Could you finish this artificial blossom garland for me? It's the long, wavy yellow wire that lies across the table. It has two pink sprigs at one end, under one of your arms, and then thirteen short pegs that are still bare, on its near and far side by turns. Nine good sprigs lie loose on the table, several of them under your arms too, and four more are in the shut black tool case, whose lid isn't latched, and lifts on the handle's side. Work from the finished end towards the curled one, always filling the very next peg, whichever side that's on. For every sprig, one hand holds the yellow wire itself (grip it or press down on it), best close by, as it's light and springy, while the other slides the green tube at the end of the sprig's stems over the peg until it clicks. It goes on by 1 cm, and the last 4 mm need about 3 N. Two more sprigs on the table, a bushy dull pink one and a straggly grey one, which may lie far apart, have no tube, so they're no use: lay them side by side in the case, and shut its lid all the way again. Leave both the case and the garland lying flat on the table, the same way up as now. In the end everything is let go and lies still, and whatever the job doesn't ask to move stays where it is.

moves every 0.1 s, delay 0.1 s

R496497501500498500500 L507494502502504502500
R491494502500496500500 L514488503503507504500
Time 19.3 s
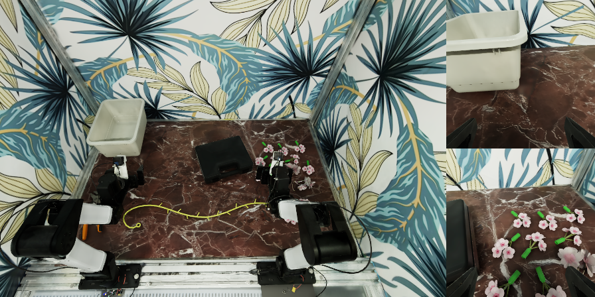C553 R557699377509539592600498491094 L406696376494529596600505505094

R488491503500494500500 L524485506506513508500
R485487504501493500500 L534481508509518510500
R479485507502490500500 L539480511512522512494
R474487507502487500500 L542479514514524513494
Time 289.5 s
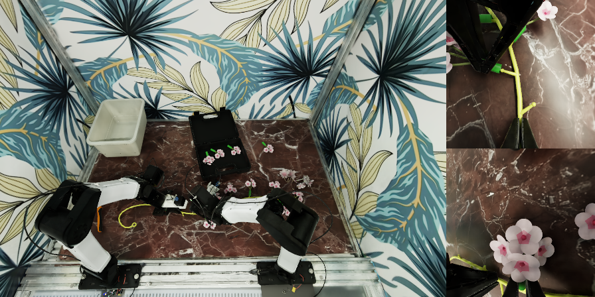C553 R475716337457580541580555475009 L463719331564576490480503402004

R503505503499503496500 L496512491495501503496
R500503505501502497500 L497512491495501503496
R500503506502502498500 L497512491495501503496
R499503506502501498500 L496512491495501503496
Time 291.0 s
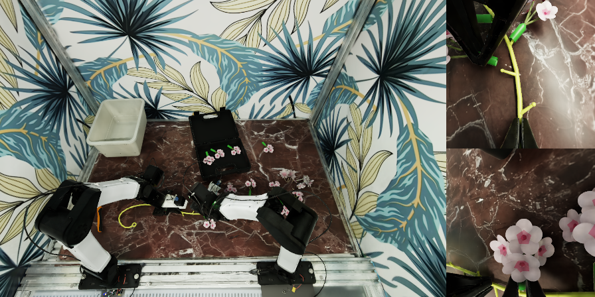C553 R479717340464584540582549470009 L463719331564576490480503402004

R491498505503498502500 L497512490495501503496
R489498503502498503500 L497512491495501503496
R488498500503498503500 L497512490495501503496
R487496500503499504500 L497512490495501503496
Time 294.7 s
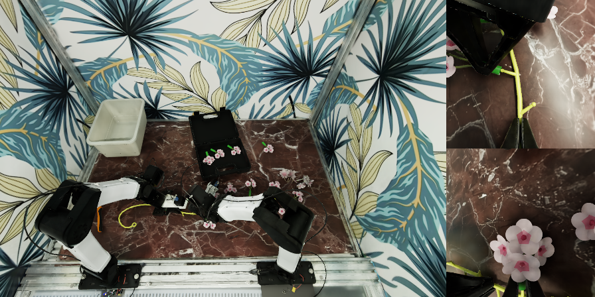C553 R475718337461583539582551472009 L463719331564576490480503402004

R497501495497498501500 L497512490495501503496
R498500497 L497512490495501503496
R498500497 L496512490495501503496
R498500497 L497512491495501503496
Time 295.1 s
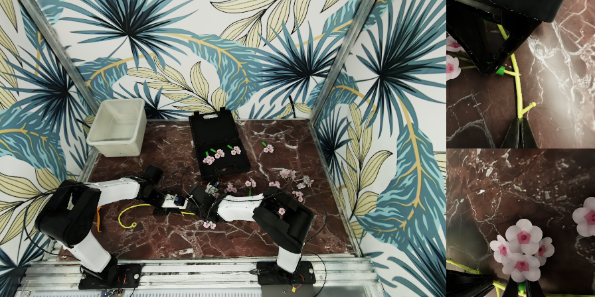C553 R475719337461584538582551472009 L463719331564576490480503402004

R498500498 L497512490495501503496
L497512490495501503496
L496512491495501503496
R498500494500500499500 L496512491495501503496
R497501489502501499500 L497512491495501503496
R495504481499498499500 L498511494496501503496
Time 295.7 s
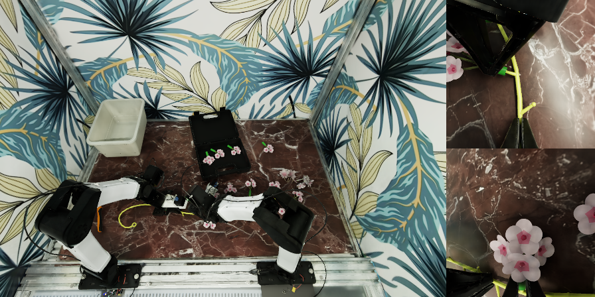C553 R475719336461584538582551472009 L463719331564576490480503402004

R494506476496496499500 L499510496497501502496
R493508472493494500500 L499509499499501502496
R494507476494494500500 L499509500
R493508472492493501500 L500508503500500501496
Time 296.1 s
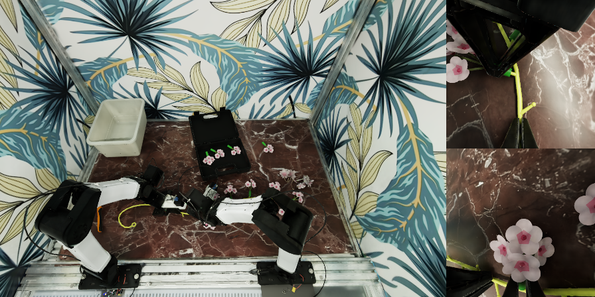C553 R474719335462584539582550472009 L463719330564576489480503402004

R492509469491492501500 L501507506501500501496
R492510466490491501500 L502506508502500501496
R491511464490490501500 L503506510503500500496
R491512461489489501500 L504505513504499500496
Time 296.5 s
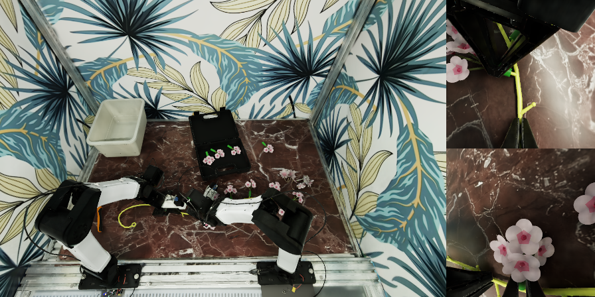C553 R474719334462584540582550471009 L463719330564576488480502402004

R490512458488488501500 L505504515505499499496
R490513457487488501500 L505503517506499499496
R490513457487488501500 L505503517506499499496
R490513457487488501500 L505503517506499499496
R490513458487488501500 L505503517506499499496
R490513458487488501500 L505504517506499499496
R490513458487488501500 L505504517507499499496
R490513458487488501500 L505503517507499499496
R490513458487488501500 L505503517507499499496
R490513458487488501500 L505504517507499499496
R493509469491491501500 L503505512504500500496
R496506480494494501500 L501507506502500501496
R500502494499497500500 L499510499499500502496
R503498508503501500500 L497512493496501503496
R503498507503501500500 L497512493496501503496
R502498506503500500512 L497512493496501503496
R500498504502500500512 L497512493496501503496
R500498504502500500508 L497512494497501503496
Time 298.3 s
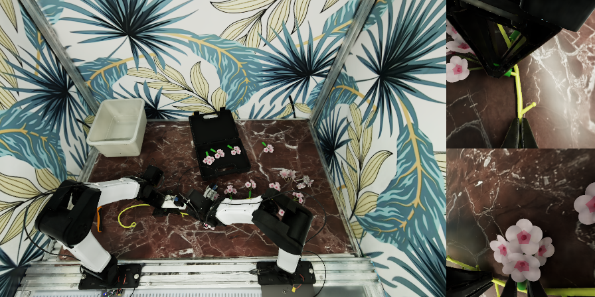C553 R474719334462584540582550472016 L463719330564576488480502402004

R501498504 L497512494497501503496
R501498504 L497512494497501503496
R501498504 L497512494497501503496
R505488498 L497512494497501503496
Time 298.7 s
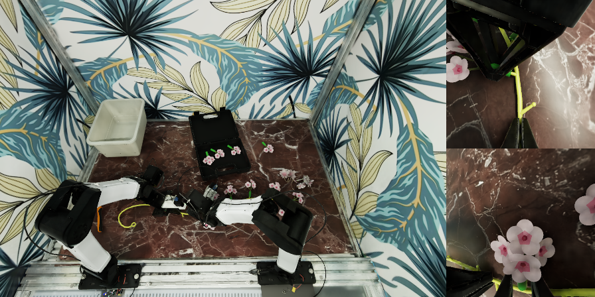C553 R474719334462584540582550472020 L463719330564576488480502402004

R509478492 L497512494497501503496
R519468487502499500500 L503504495497501501496
R528464486 L510497496498502498496
R530471484500499497500 L513492497499502496496
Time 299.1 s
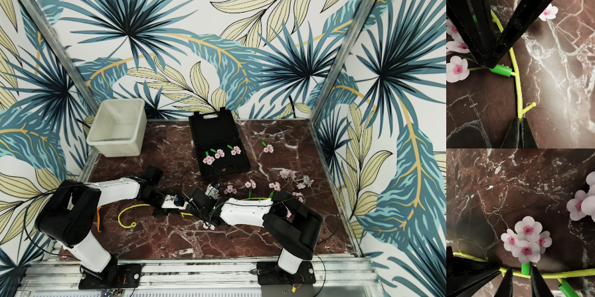C553 R478710333459581542580554473020 L463719330564576488480502402004

R537483493498496493500 L517493495499502497496
R543493500497494490500 L522494492499504497496
R550498505496492489500 L525494490500505497496
R536501499496492492500 L520494494500504497496
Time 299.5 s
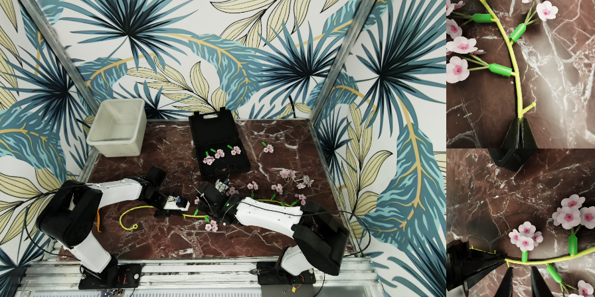C553 R489703335463583541583550475020 L467719327563576485478500403004

R531502500496489492500 L515494498500502497496
R531504504496487492500 L510495502500501497496
R537504510496486491500 L509494502500501496496
R529501508498488494500 L509494502501501496496
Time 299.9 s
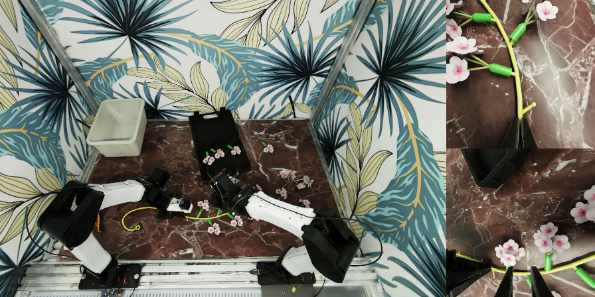C553 R501704339467587537588542479020 L468719326563576485477500403004

R525498508499486495500 L509495502501501496496
R524495511500485495500 L508495503501501496496
R530494516500485494500 L507495503501501497496
R522493514500488496500 L506495502500501497496
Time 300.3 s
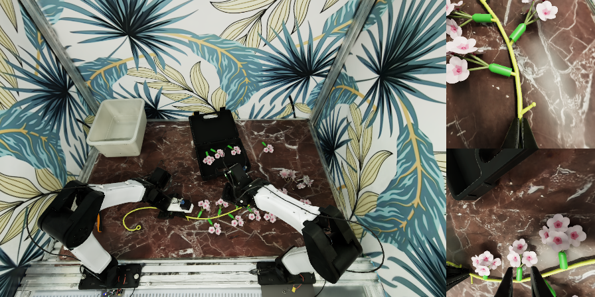C553 R512705345471590533592535486020 L469719326563576485477500403004

R521496513499486495500 L506495502500501497496
R523500514498485494500 L505495502500501497496
R529501518498485493500 L504496502
R523501514499488495500 L503496501
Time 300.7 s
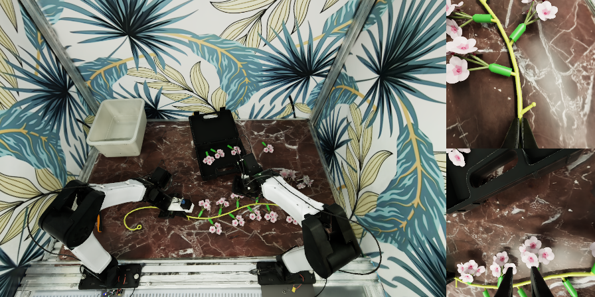C553 R522704352473591531595530495020 L470718327564575485476500403004

R520500515499487495500 L502498501500501498516
R520500518499486495500 L501499500500501499516
R524499525499485494500 L500501500500500499513
R520499519499488495500 L499503500
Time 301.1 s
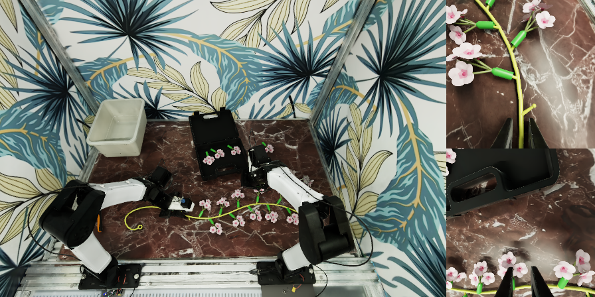C553 R531704359477593530597523504020 L471717327566573484476501403018

R517500519499487495500 L497498499
R517500522499487495500 L496493499
R520500529500486494500 L496488499
R517501522500489496500 L496488499
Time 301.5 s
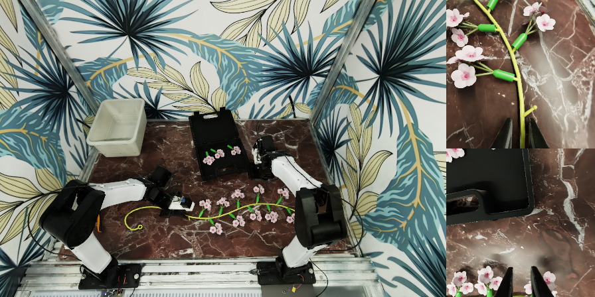C553 R537704366480594529598517513020 L471717327566573484476501403019

R515501522500489496500 L496484498
R515501525499488495500 L495481497
R517501534500488494500 L495478498
R514502526499491495500 L495481498
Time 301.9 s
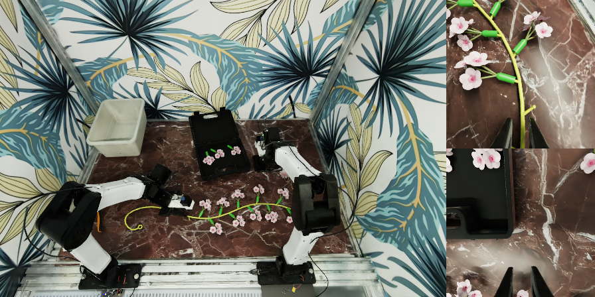C553 R544703378483594529597510524020 L471712328566573484476501403019

R514503524499491495500 L489485499501500503507
R514502526499490495500 L482488500501500504507
R516502534500489494500 L476488502501500505500
R514504525500491495500 L479490503502500504500
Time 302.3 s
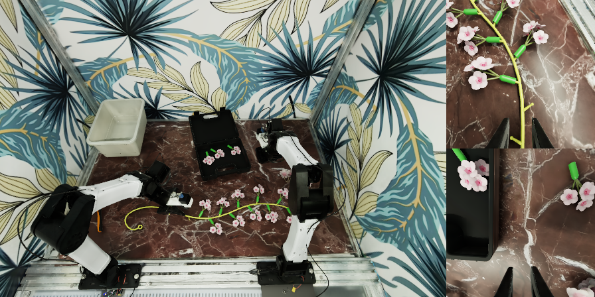C553 R549703389485594531595504532020 L469708328566573484476500403025

R514505524499491495500 L472494504502500505513
R514505525499490495500 L465499505502500507513
R516504535500490495500 L457501507503500508507
R513506525499492496500 L465501504503501508500
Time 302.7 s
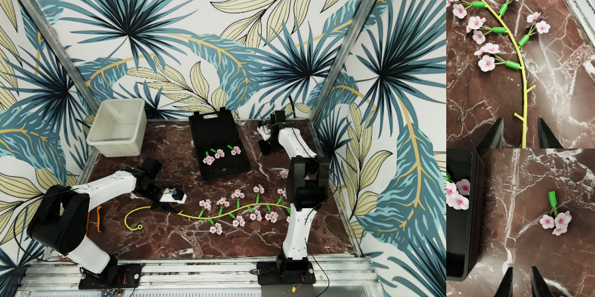C553 R554702400488594533592497540020 L461707332565574486478501402037

R510510524499492496500 L464503503503502509513
R506514524498492496500 L462504503502502510513
R505514529499492496500 L459504505502501510508
R505516525499493497500 L462506503501501510500
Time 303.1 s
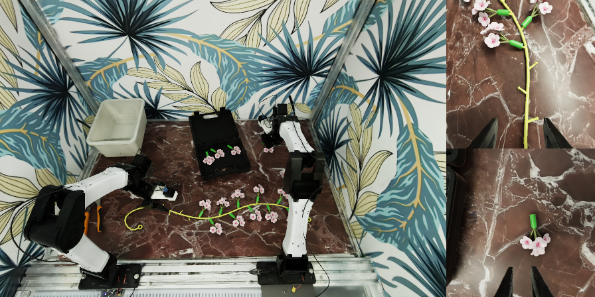C553 R558704411490593535588492547020 L452707335563577490479504402050

R503517517498495498500 L470511497500503509505
R501516512497496499500 L477514494499503508505
R498515510498497499500 L481515493498503508500
R497514508497497500500 L483515493497502507500
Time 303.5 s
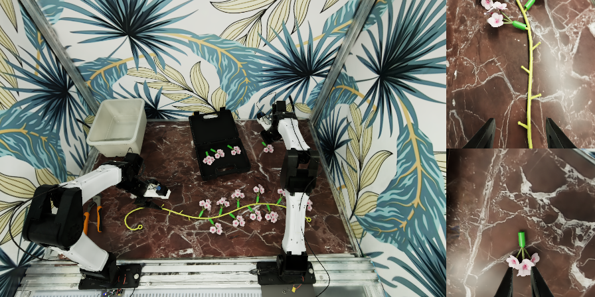C553 R559706417491593536586489550020 L447708337561579491478505402054

R496514505497498500500 L484514493497501507500
R496513506 L485514493497501507500
R496514504497498500500 L486513493498501507500
R497514505 L486514493498500506500
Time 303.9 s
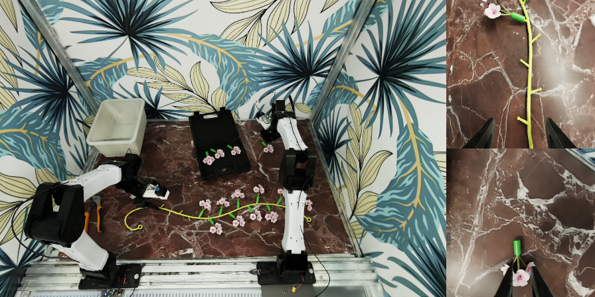C553 R559708420492593536585487552020 L446710337560580490477505403054

R497514504 L486514493498500506500
R496512501 L486513492497500506500
R496511498497499501500 L488512490496501506500
R496509497 L489511489496501506500
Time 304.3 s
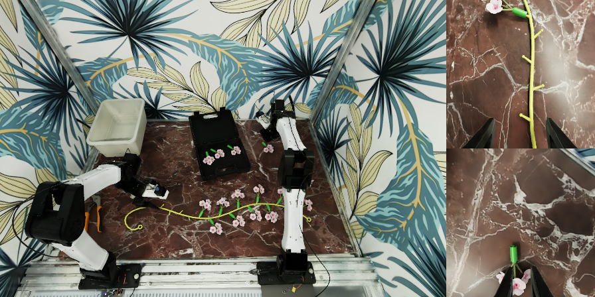C553 R559709422492593536584487552020 L445710338559580491478506403054

R497509497 L489510489496500506500
R496509497 L489510489497500506500
R496509497 L490509489496500505500
R497509497 L493506492497500504500
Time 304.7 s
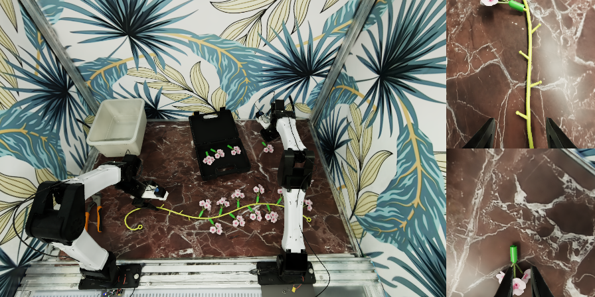C553 R559709422492593536584487553020 L443712337557581490477504403054

R497509497 L497502496
R497508497 L499501497
R497505498 L500500498
R497502498 L501499498
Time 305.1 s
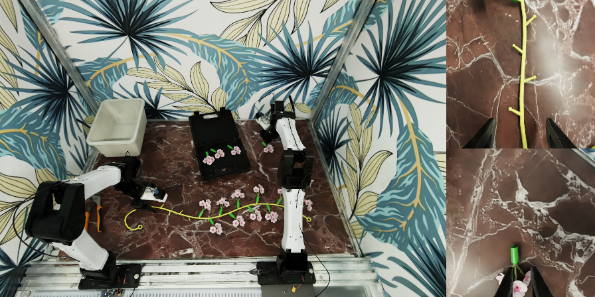C553 R559712422492593535584488553020 L442713335555583489477502403054

R498500499
R498499500
hold
hold
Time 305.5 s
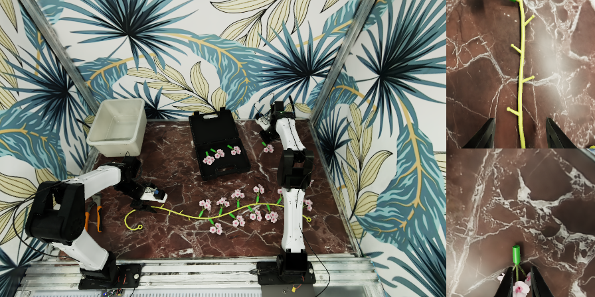C553 R559712421491594534584489553020 L442713335555583488477501403054

hold
R497507501500501500507 L506501499500503499500
R496514501500501500507 L511502497500506499500
R496519501 L515503496500509499500
R498520503 L518504496500510499500
